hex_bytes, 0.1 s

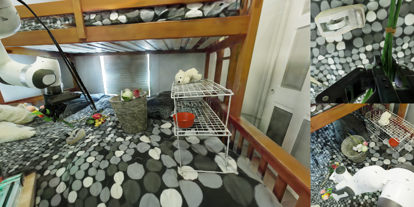R -582 295 661, -21 97 12, -39 3 -92, 15. Camera 476, 0 30 95, 100 1 0

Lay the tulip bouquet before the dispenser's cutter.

7D683F88E7ED7FE796FFC
